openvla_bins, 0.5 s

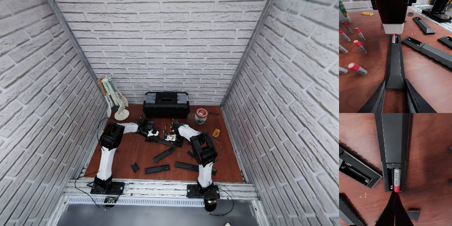R 67 250 968, -4 63 77, 29 -73 61, 0. L -101 221 1009, 83 50 24, -27 74 -61, 40. Camera 932, -1 -64 -77

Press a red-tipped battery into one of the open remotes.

110 118 122 129 128 128 11 128 128 128 128 128 128 81
